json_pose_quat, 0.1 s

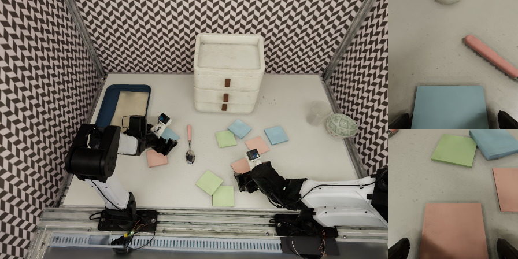R 188 -121 26, 70 34 -63, 43 -90 0, 93. L 339 200 15, 56 -50 -66, -64 -76 4, 93. Camera -198 47 859, 57 4 -82, 3 -100 -2
{"right": {"position": [0.188, -0.121, 0.026], "rotation": [0.098, -0.880, -0.200, -0.420], "gripper": 0.093}, "left": {"position": [0.339, 0.200, 0.015], "rotation": [0.158, 0.857, -0.305, 0.384], "gripper": 0.093}}

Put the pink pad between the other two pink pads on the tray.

{"right": {"position": [0.192, -0.116, 0.021], "rotation": [0.108, -0.875, -0.205, -0.424], "gripper": 0.094}, "left": {"position": [0.339, 0.201, 0.015]}}
